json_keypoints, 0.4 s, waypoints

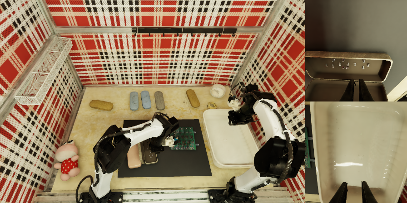R 314 -360 174, 16 2 -99, 9 -100 0, 19. L 225 59 67, 0 17 -99, -99 -15 -3, 9. Camera -128 80 895, 64 -3 -77, -2 -100 1
{"right": {"points": [295.1, -362.5, 292.8, 312.3, -340.7, 174.4, 316.0, -379.9, 174.2]}, "left": {"points": [225.1, 38.2, 185.6, 210.9, 56.5, 67.0, 239.8, 60.8, 67.8]}}

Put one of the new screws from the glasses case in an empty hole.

{"right": {"points": [295.5, -361.7, 293.3, 312.0, -340.4, 174.7, 315.6, -380.2, 174.7]}, "left": {"points": [227.2, 41.8, 163.3, 209.0, 61.5, 45.4, 237.8, 65.5, 45.2]}}
